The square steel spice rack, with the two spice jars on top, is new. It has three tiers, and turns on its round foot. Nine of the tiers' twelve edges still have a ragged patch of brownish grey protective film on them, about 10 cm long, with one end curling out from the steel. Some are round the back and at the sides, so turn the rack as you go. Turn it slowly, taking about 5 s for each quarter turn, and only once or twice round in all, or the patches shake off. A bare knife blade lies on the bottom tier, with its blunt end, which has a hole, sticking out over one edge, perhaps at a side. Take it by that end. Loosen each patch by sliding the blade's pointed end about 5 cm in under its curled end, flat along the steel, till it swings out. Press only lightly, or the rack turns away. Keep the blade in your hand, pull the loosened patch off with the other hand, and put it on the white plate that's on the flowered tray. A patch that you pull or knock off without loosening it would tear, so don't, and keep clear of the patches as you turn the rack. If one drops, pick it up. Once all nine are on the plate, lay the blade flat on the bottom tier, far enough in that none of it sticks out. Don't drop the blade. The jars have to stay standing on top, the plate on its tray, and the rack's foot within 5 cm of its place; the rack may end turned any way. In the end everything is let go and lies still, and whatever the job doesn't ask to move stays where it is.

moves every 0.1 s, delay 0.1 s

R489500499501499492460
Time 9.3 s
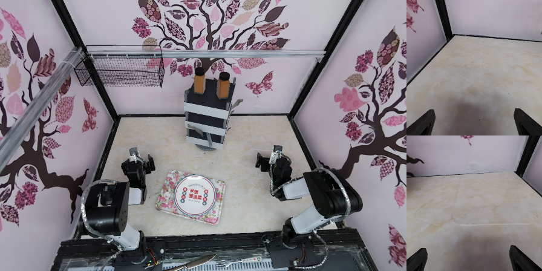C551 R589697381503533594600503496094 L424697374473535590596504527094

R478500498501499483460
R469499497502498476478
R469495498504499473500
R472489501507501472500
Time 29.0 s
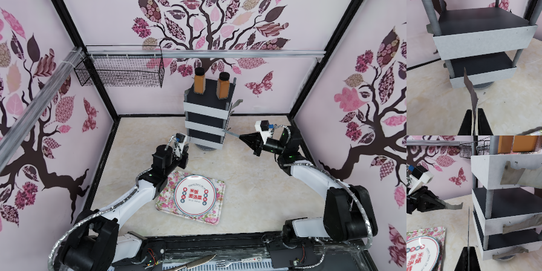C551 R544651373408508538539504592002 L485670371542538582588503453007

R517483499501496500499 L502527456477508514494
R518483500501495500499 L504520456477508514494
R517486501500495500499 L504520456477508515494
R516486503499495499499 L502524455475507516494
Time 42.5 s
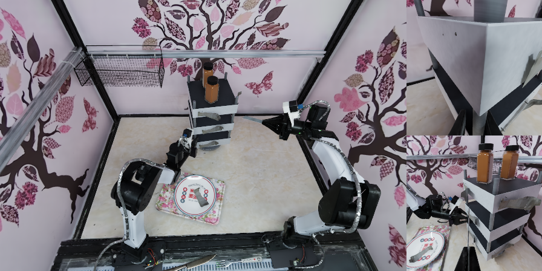C551 R564632377404507527527503596002 L494681396545513588589499455021

L489498508501508499500
L490498508501507499500
L491497508501506500500
L493497507501506500500
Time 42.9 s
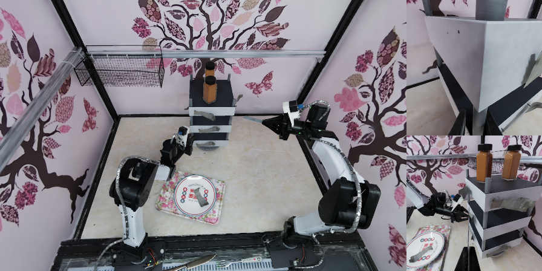C551 R564632377404507527527503596002 L491681399552512584585498448021

L494495506501505500500
L494494505501504499500
L495490504502502499500
L494485504503500499500
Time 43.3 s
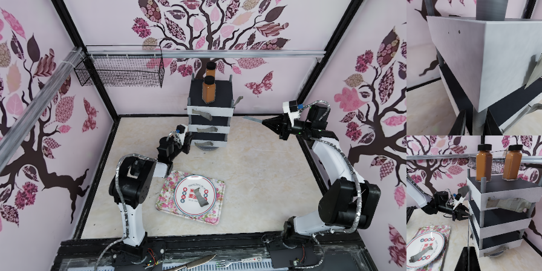C551 R564632377404507527527503596002 L489681400557512581582498443021

L497482498504497499500
L499479492505495499500
L494479483505495499500
L488480477505496499500
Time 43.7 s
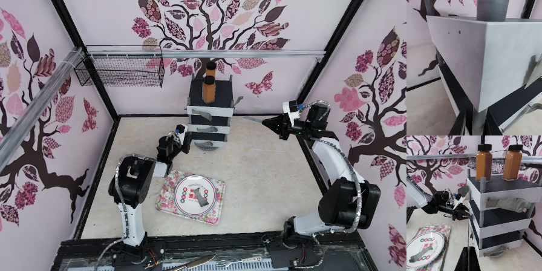C551 R564632377404507527527503596002 L489681400557513581582497443021

L489480480505497499500
L492483483504499499500
L491486484504499499500
L490489484503499499500
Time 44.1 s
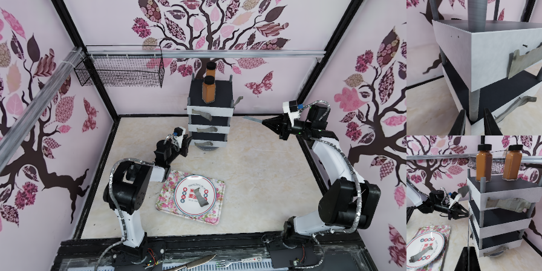C551 R564632377404507527527503596002 L487680395555512582583498445021

L491489485503499499500
L493487486504499499500
L494487486504500499500
L494487487504500499500
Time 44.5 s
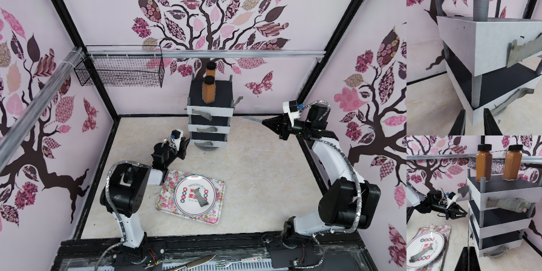C551 R564632377404507527527503596002 L484681392554513583584497446021

L494487487503500499500
L496487488503500499500
L498486490504501499500
L499488492504501499500
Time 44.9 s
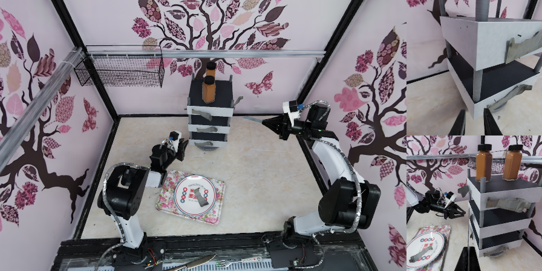C551 R564632377404507527527503596002 L483680390553513584584497447021

L499489493503501499500
L500489493503501499500
L500489493503501499500
L500490495503501499500
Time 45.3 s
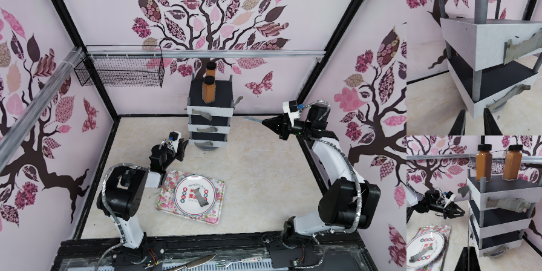C551 R564632377404507527527503596002 L482680389554512583584498446021

L500492497
L500497499
hold
hold
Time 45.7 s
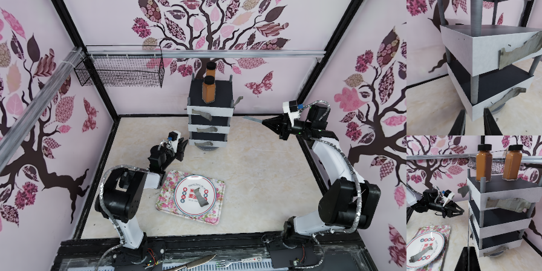C551 R564632377404507527527503596002 L482677388554510583584499445021

hold
R497512501501501499499 L510510495499494500540
R495524503502502499499 L519520490498489501540
R494532503503503499499 L524525488497485501540
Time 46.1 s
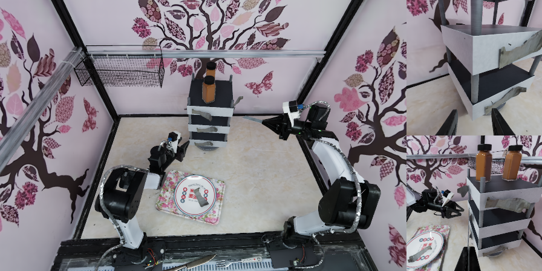C551 R564634378404507527528502596002 L483678387553510584585499447050

R493536503502503500499 L519521492498486501534
R491533503503503500499 L506519499498486500524
R490534503503502500499 L500517501498487500508
R489537504503503500499 L501517500497489500500
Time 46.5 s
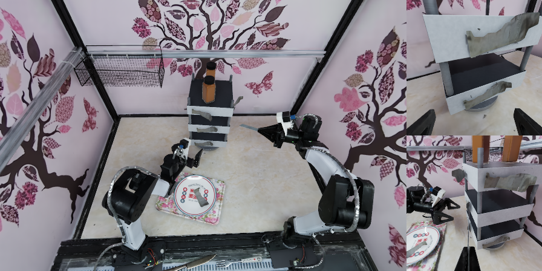C551 R563647378405508531531503595002 L492682383546511588589500453093

R489540504502503500499 L506517497497491500500
R489539502502503500499 L508518496497492500500
R490537501502503500499 L507520496497492500500
R490537501503503500499 L507520496497492500500
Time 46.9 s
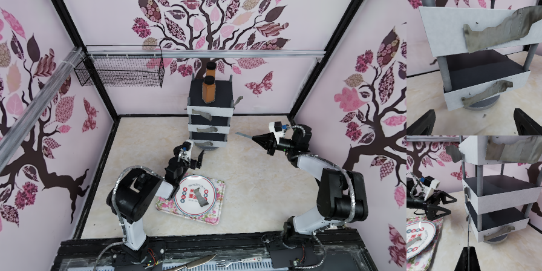C551 R560661378406508533533504594002 L494684381540511591591501459093

R490537500503502500499 L507519496497492500500
R490538500502503500499 L507518496497492500500
R489537500503503500499 L507518496497491500500
R489535499503503500499 L507518496497492501500
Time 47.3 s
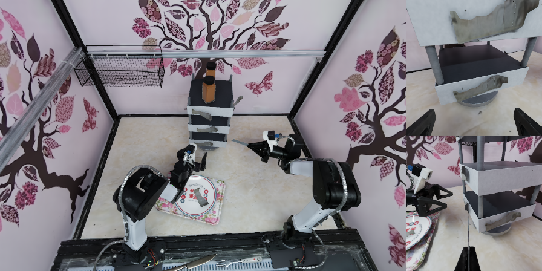C551 R558675378407509535535505593002 L497687379536512593593500464093

R488536500503503500499 L507517496497492501500
R489533500503503500499 L507515497498492500500
R489530500503503500499 L507514498498492500500
R491519500504502500499 L505512499498493500500
